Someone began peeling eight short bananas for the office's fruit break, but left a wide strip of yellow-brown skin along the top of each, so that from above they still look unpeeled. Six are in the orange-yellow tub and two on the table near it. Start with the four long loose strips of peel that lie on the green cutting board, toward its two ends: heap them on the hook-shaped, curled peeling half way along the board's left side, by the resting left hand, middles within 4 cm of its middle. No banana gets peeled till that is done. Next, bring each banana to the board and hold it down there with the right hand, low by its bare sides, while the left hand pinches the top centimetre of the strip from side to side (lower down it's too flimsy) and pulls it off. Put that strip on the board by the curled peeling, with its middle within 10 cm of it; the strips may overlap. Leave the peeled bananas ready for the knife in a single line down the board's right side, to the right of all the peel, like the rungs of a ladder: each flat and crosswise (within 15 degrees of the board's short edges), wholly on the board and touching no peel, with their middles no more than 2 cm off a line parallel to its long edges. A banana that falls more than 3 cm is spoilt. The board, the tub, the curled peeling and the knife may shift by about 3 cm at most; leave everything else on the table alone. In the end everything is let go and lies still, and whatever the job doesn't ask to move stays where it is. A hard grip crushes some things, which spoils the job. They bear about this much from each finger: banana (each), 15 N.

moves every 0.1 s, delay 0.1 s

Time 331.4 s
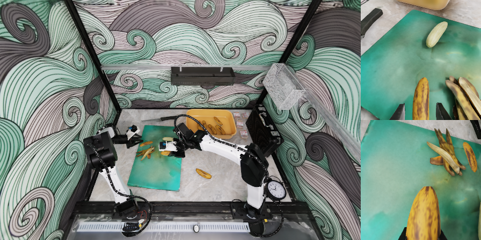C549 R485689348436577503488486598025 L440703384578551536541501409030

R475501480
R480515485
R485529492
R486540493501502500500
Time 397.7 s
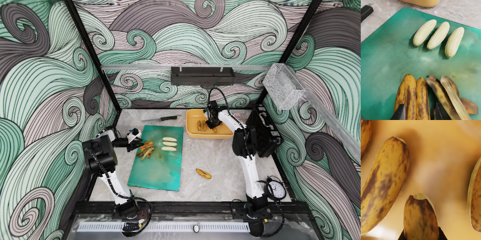C549 R561710420504594533586480546025 L443702377576554535541501409029

R486460495503499501500
R485454496505499501500
R489461498506500501500
R486460493506499502500
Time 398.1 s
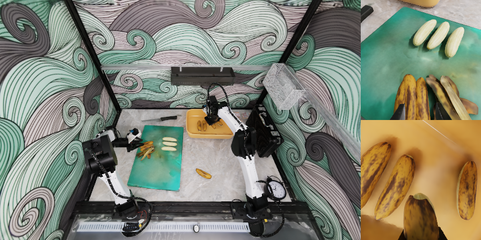C549 R557700420502593536586480546025 L443702377576554535541501409029

R482459489506497502500
R479458488506496502500
R471467480504492502500
R467477474501488503500
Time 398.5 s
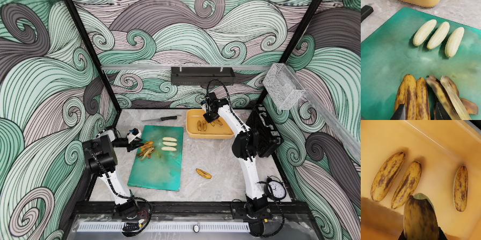C549 R552690416499591541585479548025 L443702377576554535541501409029

R465485468499485503500
R473492478499488502500
R472496479499488503500
R470498478499487503500
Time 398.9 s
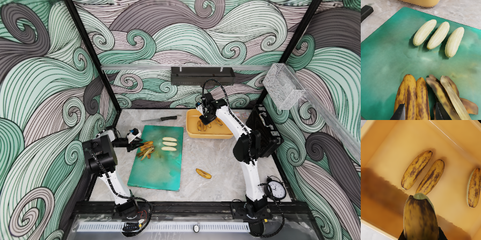C549 R543687408493592538580482557025 L443702377576554535541501409029

R466498470498484503500
R470494477500486504500
R468492477501486504500
R468493477500486505500
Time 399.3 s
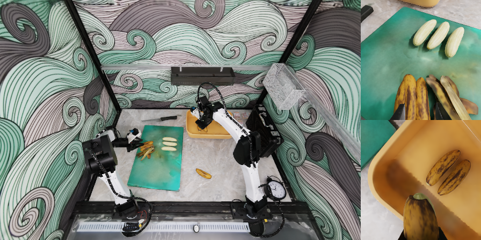C549 R535688399487593533573486567025 L443702377576554535541501409029

R464495472499484504500
R469496477499486504500
R468496475499486504500
R469496473499485504500
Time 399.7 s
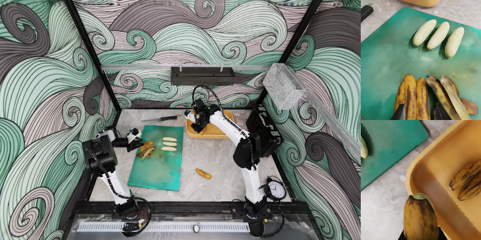C549 R526687391481594529564490576025 L443702377576554535541501409029

R466496469498484504500
R470495474499486504500
R469495473499486504500
R470497471498485504500
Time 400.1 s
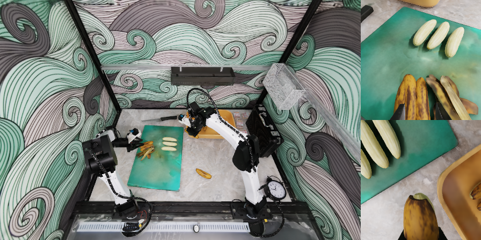C549 R518687383475594524554493584025 L443702377576554535541501409029

R466497467497484504500
R472497473498486504500
R472497471497486504500
R472497470497486504500
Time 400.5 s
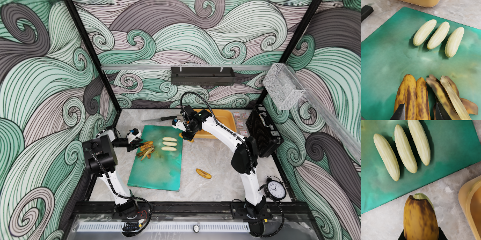C549 R509687375470594518544497590025 L443702377576554535541501409029

R468497466496484504500
R472497470497486503500
R471497469497485503500
R470498470497485503500
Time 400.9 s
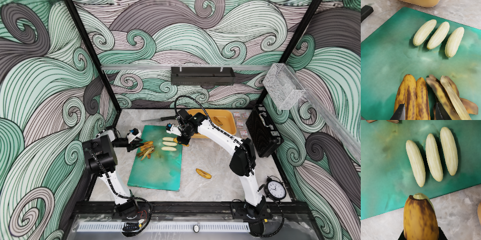C549 R501686366466593512533500595025 L443702377576554535541501409029

R465500467496484504500
R471503473496486503500
R470509471494486502500
R470513470493485500500
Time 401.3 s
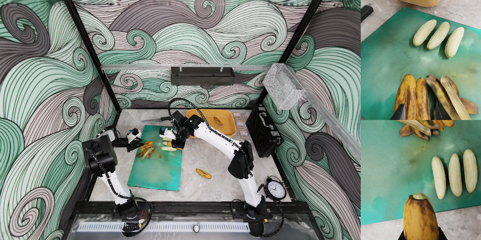C549 R492682358460591507520502598025 L443702377576554535541501409029

R466514467493484500500
R472513470494486500500
R474516468494484501500
R474519468493483501500
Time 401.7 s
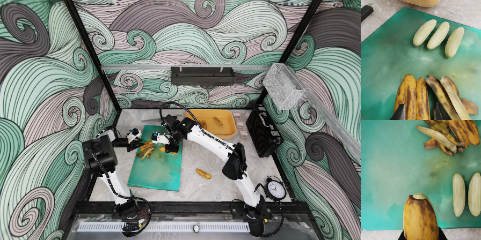C549 R484683349458591498508505600025 L443702377576554535541501409029

R471521469493482501500
R475534472492486497500
R483546476491490492500
R490553481490494488500
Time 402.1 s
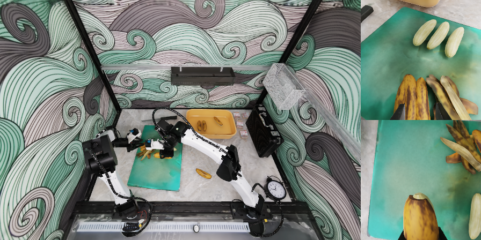C549 R476688343459591490496509599025 L443702377576554535541501409029

R496557488491496487500
R501558490491497487500
R505553491492497488500
R504543492494498491500
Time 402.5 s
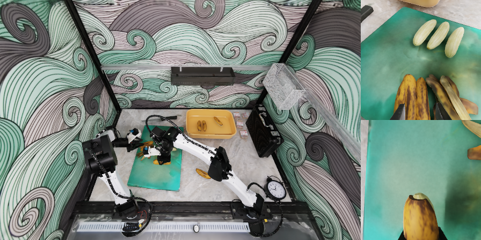C549 R475703341470594483496517598025 L443702377576554535541501409029

R502534493496498494500
R503528493497497496500
R503530493497497496500
R503529493498497497500
